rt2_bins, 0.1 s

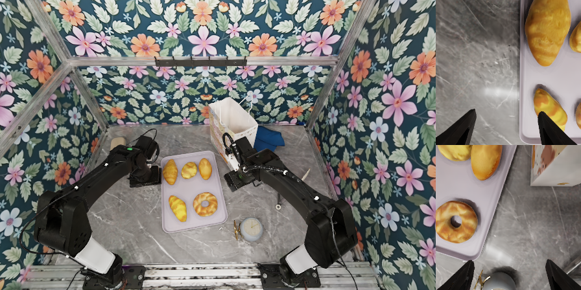R 303 -137 157, 30 17 -94, 49 -87 0, 80. L 315 216 121, 18 2 -98, 12 -99 1, 70. Camera -124 -52 893, 63 -1 -77, -1 -100 0

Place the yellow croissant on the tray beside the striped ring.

0 128 128 128 128 128 128 39 131 133 130 129 125 122 67
